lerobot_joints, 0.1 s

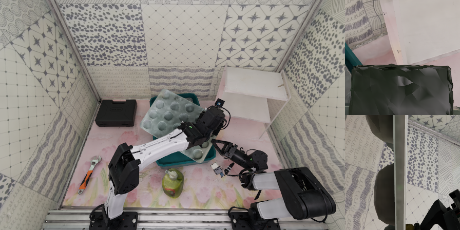R joints 9 82 11 84 -48 -105, 279 -136 209, 55 83 13, -40 12 91, 4. L joints -58 113 103 -20 -28 -7, 372 -132 272, 80 -40 -45, -50 -86 -11, 51. Camera -119 55 884, 64 0 -77, 0 -100 0
{"right_j1.pos": 9.2, "right_j2.pos": 82.5, "right_j3.pos": 10.6, "right_j4.pos": 83.9, "right_j5.pos": -47.8, "right_j6.pos": -104.9, "right_grip.pos": 4, "left_j1.pos": -58.2, "left_j2.pos": 113.0, "left_j3.pos": 103.4, "left_j4.pos": -20.2, "left_j5.pos": -28.1, "left_j6.pos": -6.8, "left_grip.pos": 55}

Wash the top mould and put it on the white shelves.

{"right_j1.pos": 9.2, "right_j2.pos": 82.2, "right_j3.pos": 10.6, "right_j4.pos": 85.2, "right_j5.pos": -47.3, "right_j6.pos": -104.9, "right_grip.pos": 0, "left_j1.pos": -52.7, "left_j2.pos": 109.6, "left_j3.pos": 98.4, "left_j4.pos": -20.5, "left_j5.pos": -23.9, "left_j6.pos": -3.1, "left_grip.pos": 50}
